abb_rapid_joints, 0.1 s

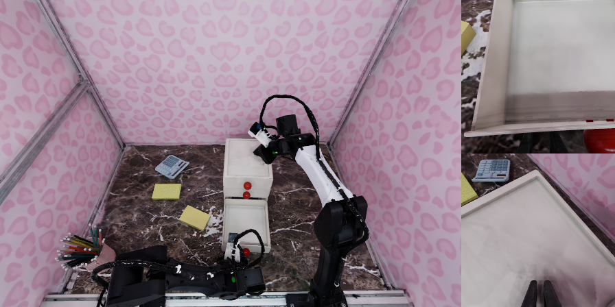R joints 13 113 112 -49 -25 -32, 489 -126 238, 46 55 -70, 79 -61 3, 8. L joints -82 107 59 -29 -46 -73, 164 -24 39, 72 -5 -69, -8 -100 -1, 16. Camera -78 -12 896, 65 -1 -76, -1 -100 0
T_ROB_R: MoveAbsJ [12.5,112.8,111.7,-49.5,-25.2,-31.7], vmax, fine, tool0;
T_ROB_R: g_MoveTo 8.0;
T_ROB_L: MoveAbsJ [-82.5,106.9,58.8,-29.3,-45.6,-72.8], vmax, fine, tool0;
T_ROB_L: g_MoveTo 16.0;

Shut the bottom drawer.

T_ROB_R: MoveAbsJ [12.3,114.1,110.8,-52.6,-23.3,-31.4], vmax, fine, tool0;
T_ROB_R: g_MoveTo 7.2;
T_ROB_L: MoveAbsJ [-77.1,109.0,56.4,-14.4,-53.5,-61.7], vmax, fine, tool0;
T_ROB_L: g_MoveTo 15.5;
